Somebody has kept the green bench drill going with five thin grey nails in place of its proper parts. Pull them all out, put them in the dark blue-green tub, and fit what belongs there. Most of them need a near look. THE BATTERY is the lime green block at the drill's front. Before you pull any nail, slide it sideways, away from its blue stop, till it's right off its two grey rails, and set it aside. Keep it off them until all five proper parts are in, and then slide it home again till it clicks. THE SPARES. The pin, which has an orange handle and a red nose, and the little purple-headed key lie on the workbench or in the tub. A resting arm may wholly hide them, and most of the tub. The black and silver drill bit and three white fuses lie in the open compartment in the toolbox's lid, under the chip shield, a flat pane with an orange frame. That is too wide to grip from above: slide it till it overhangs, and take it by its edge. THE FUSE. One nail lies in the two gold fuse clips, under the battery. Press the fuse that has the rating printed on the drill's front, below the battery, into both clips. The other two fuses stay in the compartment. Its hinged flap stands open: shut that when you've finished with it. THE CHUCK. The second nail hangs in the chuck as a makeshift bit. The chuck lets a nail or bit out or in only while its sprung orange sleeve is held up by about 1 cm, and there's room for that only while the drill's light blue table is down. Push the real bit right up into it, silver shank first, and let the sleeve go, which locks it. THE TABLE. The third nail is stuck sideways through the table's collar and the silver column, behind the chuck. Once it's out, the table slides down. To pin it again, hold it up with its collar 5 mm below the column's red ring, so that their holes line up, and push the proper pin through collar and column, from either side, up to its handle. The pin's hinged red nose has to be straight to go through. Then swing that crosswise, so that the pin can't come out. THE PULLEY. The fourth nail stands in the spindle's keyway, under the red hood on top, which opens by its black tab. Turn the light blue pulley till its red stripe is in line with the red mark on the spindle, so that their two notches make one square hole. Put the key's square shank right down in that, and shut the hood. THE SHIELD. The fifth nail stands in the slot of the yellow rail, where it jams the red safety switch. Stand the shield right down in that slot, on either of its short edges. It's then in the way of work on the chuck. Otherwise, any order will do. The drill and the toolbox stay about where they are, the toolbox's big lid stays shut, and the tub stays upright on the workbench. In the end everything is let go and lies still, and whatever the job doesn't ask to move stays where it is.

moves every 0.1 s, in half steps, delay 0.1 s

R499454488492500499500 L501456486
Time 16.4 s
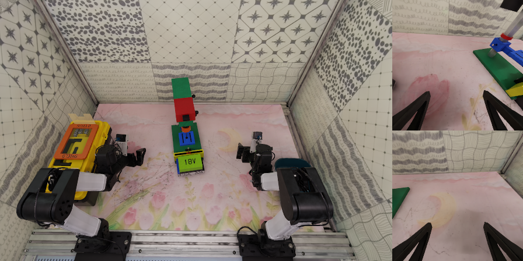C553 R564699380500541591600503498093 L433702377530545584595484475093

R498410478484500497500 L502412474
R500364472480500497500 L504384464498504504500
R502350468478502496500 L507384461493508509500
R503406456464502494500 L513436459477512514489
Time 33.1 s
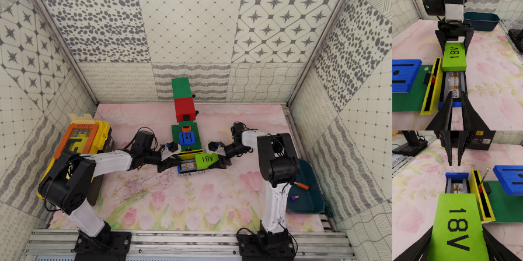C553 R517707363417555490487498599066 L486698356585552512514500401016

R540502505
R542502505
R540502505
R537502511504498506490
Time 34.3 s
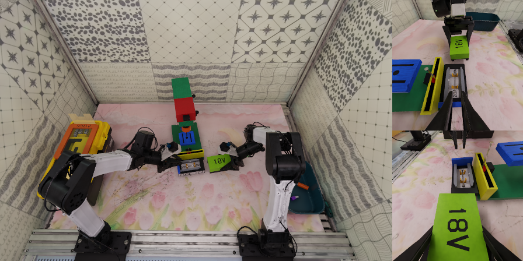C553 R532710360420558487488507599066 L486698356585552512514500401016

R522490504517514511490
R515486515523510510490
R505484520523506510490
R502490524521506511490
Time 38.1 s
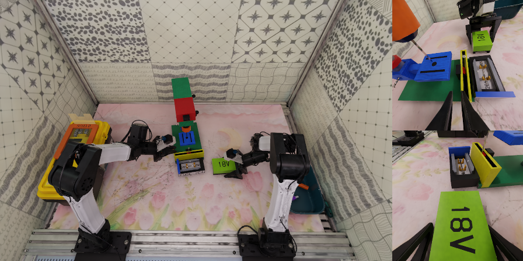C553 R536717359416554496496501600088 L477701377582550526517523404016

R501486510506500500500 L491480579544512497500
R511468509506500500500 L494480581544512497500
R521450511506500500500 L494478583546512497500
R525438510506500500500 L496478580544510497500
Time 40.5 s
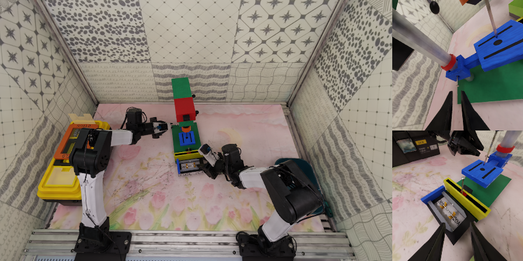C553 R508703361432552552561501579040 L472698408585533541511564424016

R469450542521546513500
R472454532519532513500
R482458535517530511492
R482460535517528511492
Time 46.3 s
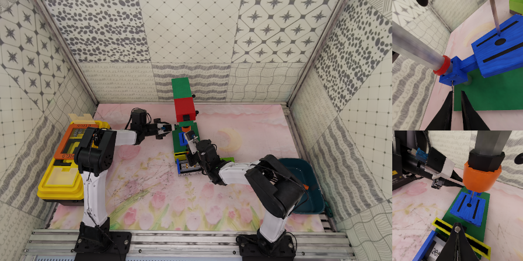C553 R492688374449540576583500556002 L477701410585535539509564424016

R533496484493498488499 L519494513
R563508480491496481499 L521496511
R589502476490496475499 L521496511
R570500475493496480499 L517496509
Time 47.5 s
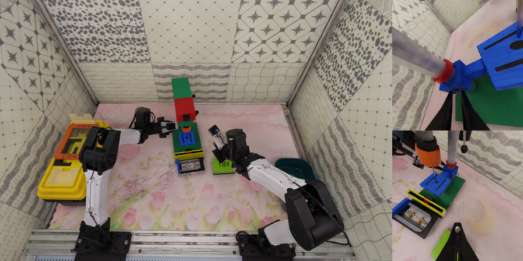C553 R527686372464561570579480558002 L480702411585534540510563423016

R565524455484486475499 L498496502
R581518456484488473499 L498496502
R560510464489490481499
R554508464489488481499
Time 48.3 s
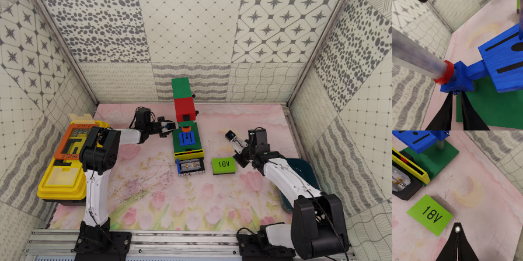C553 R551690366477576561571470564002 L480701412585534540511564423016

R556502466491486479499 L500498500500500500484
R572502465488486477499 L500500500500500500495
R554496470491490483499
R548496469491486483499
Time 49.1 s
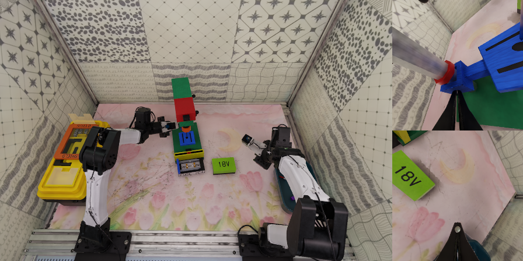C553 R573690362490583554560461570002 L480701412585534540511564424005

R556508466487488479499
R574510465484488475499
R556510470485492481499
R554512470485490479499
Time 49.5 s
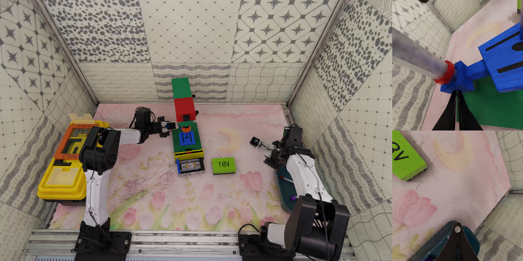C553 R584690359498586551553458573002 L480701412585534540511564424005

R558512468484488477499
R576512467482490473499
R556510470485492481499
R554512472485490481499
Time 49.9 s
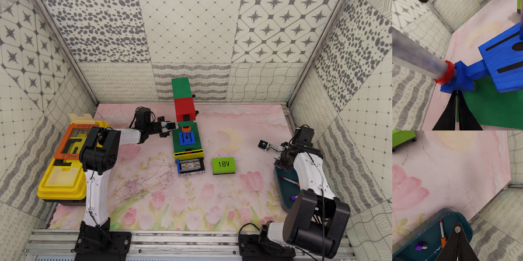C553 R595690357506588547546455577002 L480701412585534540511564424005

R558516470485490479499
R570516469484492477499
R558540472485492479499
R543560481489490483499
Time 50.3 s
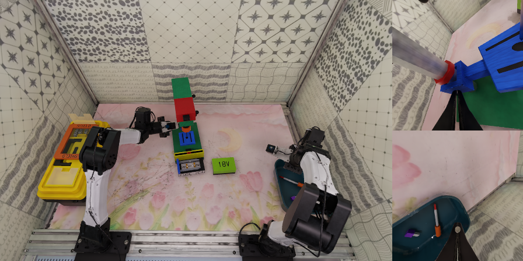C553 R605692354514589543540455580002 L480701412585534540511564424005

R523558486491492489499
R507566483492494495499
R499560486494498498499
R495560488
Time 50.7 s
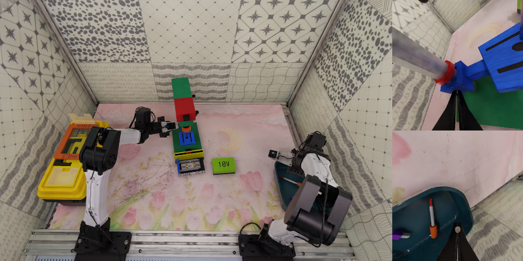C553 R609700354517589542535455582002 L480701412585534540511564424005

R493558486
R493548486
R493536486
R493532484
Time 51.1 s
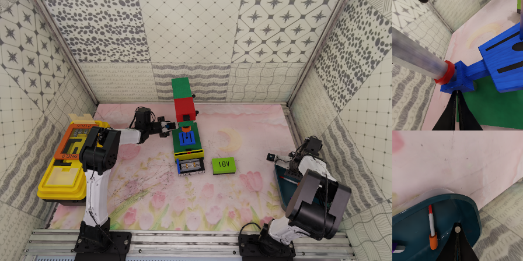C553 R609706355517589542535455582002 L480701412585534540511564424005

R491532483
R489536481494500502499
R489538479494500502499
R489538479494500502499
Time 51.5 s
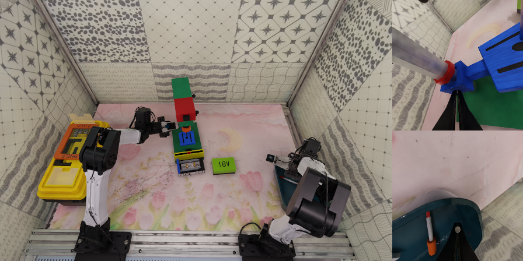C553 R609709355518589543534454582002 L480701412585534540511564424005

R489532479492500503499
R489526481492500503499
R489520481492500503499
R489520479492500503499
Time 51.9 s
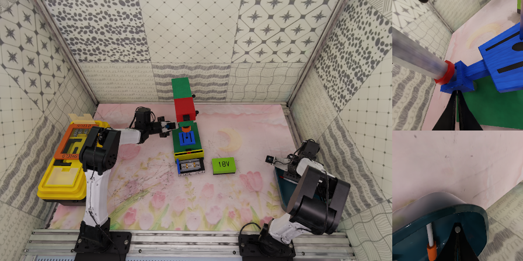C553 R609710355518588543534453582002 L480701412585534540511564424005

R486520477492500503499
R486520477492500503515
R489516479492500505515
R493508488496500502511
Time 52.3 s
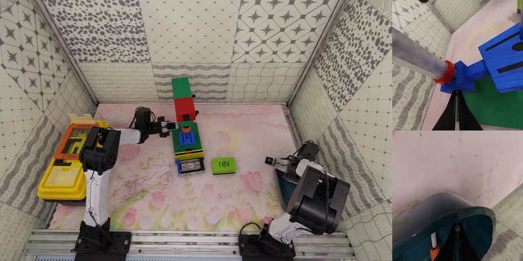C553 R609712353517589541534455583015 L480701412585534540511564424005

R493504492
R494504494
R496502496
hold
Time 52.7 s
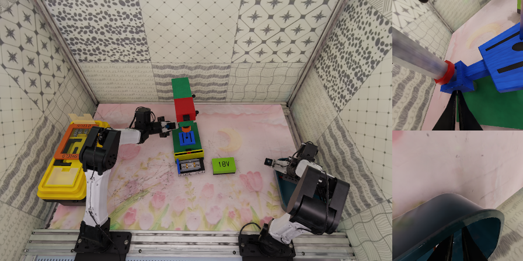C553 R608713353517590540535456583015 L480701412585534540511564424005

hold
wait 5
R500476500 L480500497
R500454500 L460500497
R502430502 L445500492
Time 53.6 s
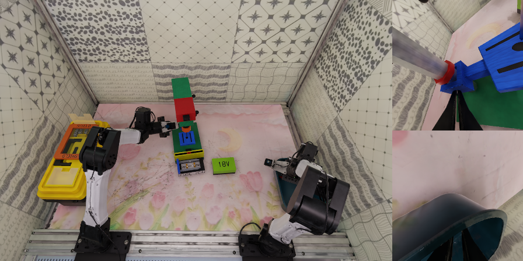C553 R607712351516591539535458584015 L480701412585533540511564424005

R505410510 L433500487
R503404508 L429500485
R498406500 L429500483
R496432496 L445498486
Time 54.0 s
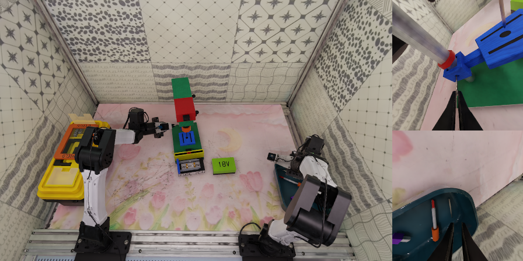C553 R608698353517589542534455582015 L471702411587531539511564424005

R473440492495496508500 L445498488498496506496
R453444489493492515500 L441496486498496506496
R455452493495492514500 L449496487498496506496
R438460496497490520500 L461496489
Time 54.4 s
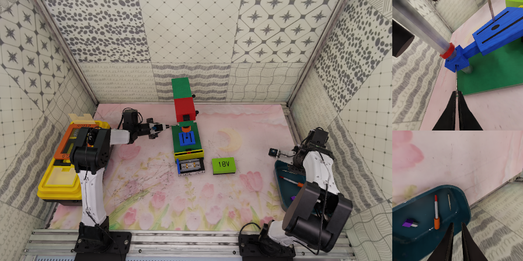C553 R605690352514591539533458585015 L464703410586533539511563423005

R421474495498488526500 L481486491
R408480496496484530500 L495480490
R402476497498482534500 L512472465498502500496
R400472499500484534500 L526466442490504499496
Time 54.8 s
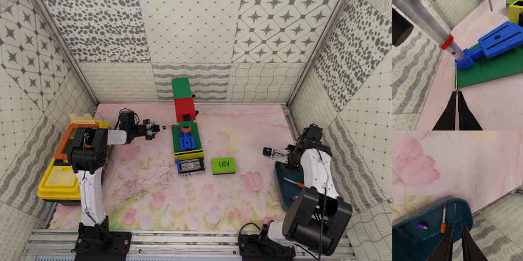C553 R593688351500593536531466589015 L462704409585535540511562422005

R398472499500484536500 L537460427486506499496
R396472499500484536505 L547458427482506497496
R398472499501484538505 L549466422480506497496
R398472499498484536500 L543474423476504498496
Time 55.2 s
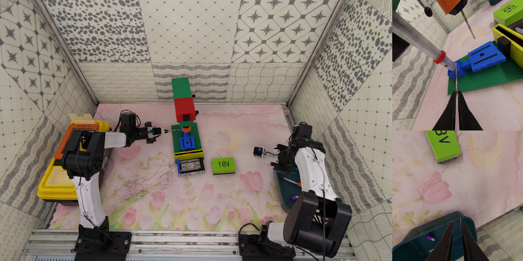C553 R579687350483593533526472592020 L468699398587536534508556418005

R396468499499484538500 L539478421474502498496
R396468499499484538500 L539476423474502498496
R398468499499486538500 L539474423474502498496
R398470497499486538500 L539474423476502498496
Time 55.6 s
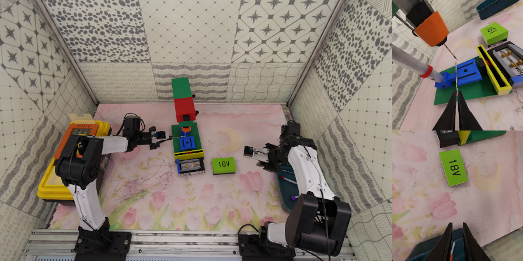C553 R564685349466589529521477595020 L475696386588539527506546412005

R396468497497486538500 L539476421474500498496
R396470497497486538500 L548472410474506494496
R396470497497484540500 L556466404474510494496
R396472499495484540500 L544468415474506494496
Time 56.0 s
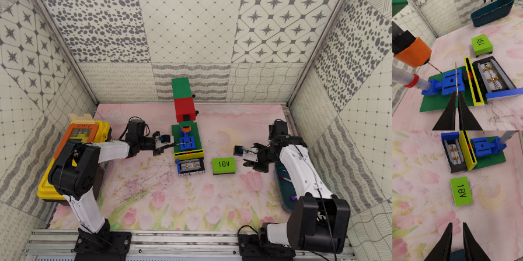C553 R549683348451584523515481597020 L482693374588542521505537407005

R398474499495484540500 L537474421474504496496
R396476501493484541505 L537480419472502498496
R396476501495486540505 L537482421472502498496
R402476501495486538500 L535482425474500498496
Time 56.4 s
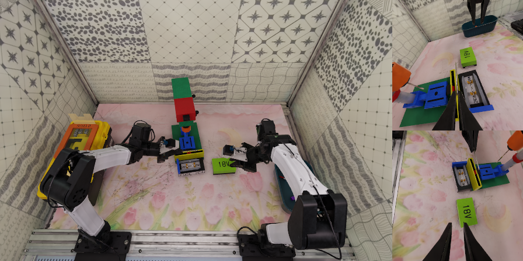C553 R535681346437576516508486599024 L488689362590542513502526403005

R426480503494490532500 L523484448480500499496
R438486502492492529500 L517486457482498499496
R444488502494492524500 L513488463484498501496
R444488500494492524500 L515490461486498501496
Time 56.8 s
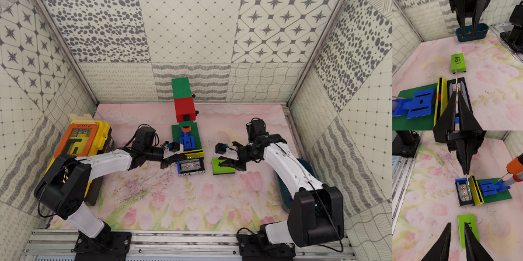C553 R526679347428568512504487599024 L492687354590543509501517401005

R450488497494492522500 L515490463488500499496
R458492499493494521500 L510492469490498499496
R464494498493494517500 L508492475492498501496
R468494498495494516500 L507490479494498500496
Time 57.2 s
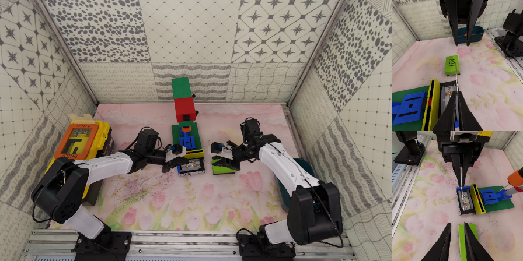C553 R520678346423564509502488599024 L495686350590543506501511401005

R468494498495494514500 L509488481
R470494498495494514500 L507490479496500498496
R470496498493496515500 L507492479
R476496500493496513500 L503492484
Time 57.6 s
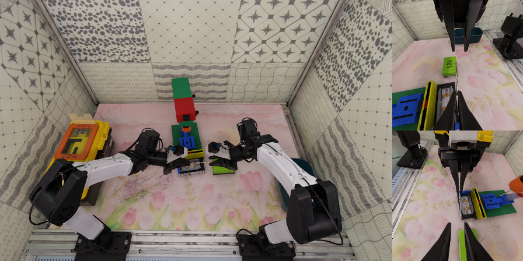C553 R517677346421561507500488599024 L496686347590543504501509400005

R482498499495498510500 L501492490
R486498499495498508500 L502490494
R488498499497498508500 L502492494
R488496497497496508500 L500492494
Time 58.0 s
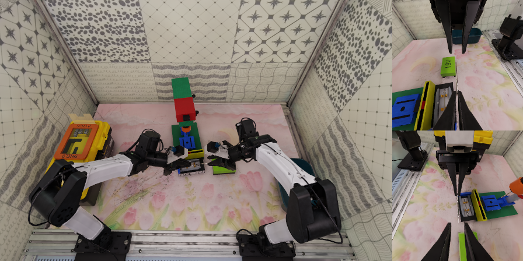C553 R516677346421560507500489599024 L496685347590543504501508400005

R488496497497496508500 L500492494
R490498499496498506500 L500492496
R494500500 L502494498
hold
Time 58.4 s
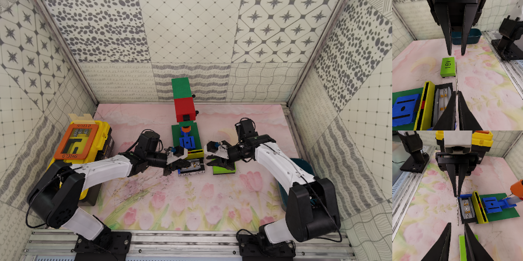C553 R515677346419558505500490600024 L496685346590543504501509400005

hold
hold
hold
hold
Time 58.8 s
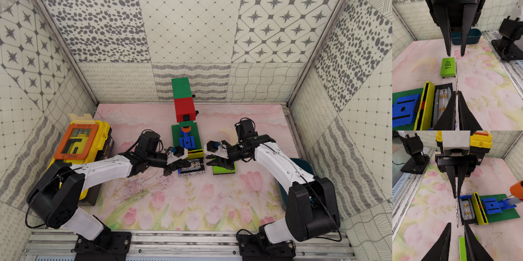C553 R515677346418558505500490600024 L496684346590543505501509400005

R494514500
R486522501
R484524501500498500500
R484520507
R487514511
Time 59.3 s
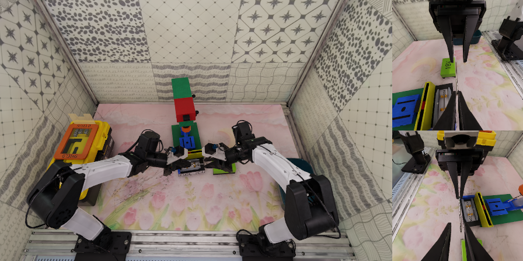C553 R512681345418557503498492600024 L496684346590543505501509400005

R487512509
R490508507
R490508507
R491508509
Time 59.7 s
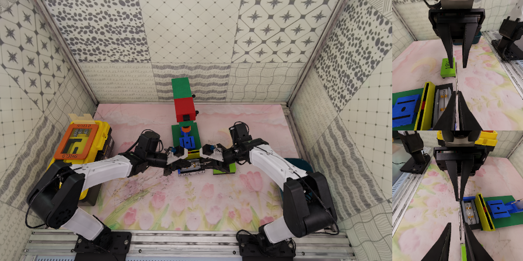C553 R510682346418557503498492600024 L496684346590543505501509400005

R488512507
R491510509
R497508508
R501506512504504496500
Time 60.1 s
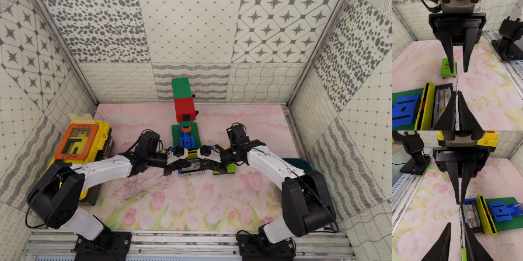C553 R508683345417556502497492600024 L496684346590543505501509400005

R505506510504504496500
R505506510502504496500
R505506508502504494476
R505504508502504496476
